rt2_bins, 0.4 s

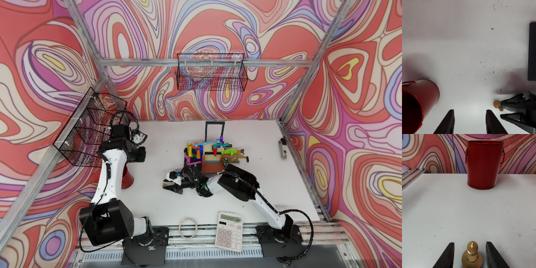R 237 240 38, 0 98 -18, 100 0 1, 33. L 309 347 200, 40 -5 -91, -1 -100 5, 33. Camera -123 65 890, 64 -2 -77, -2 -100 1

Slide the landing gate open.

0 128 128 128 128 128 128 160 128 128 128 128 128 128 162
